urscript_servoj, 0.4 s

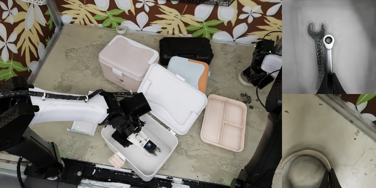R joints -10 129 93 -32 19 38, 493 -438 18, 29 -39 -87, -79 -62 1, 8. L joints -55 89 47 -34 11 64, 141 47 35, -4 -28 -96, -85 51 -11, 11. Camera -104 -12 755, 52 8 -85, 16 -99 0
servoj([-0.1726, 2.2561, 1.6286, -0.5527, 0.3369, 0.6710]) # right
rq_move(235) # right
servoj([-0.9591, 1.5588, 0.8186, -0.5954, 0.1923, 1.1257]) # left
rq_move(226) # left

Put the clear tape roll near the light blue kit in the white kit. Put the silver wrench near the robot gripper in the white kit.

rq_move(255) # right
servoj([-0.9561, 1.5639, 0.7845, -0.5125, 0.2505, 1.1337]) # left
rq_move(255) # left
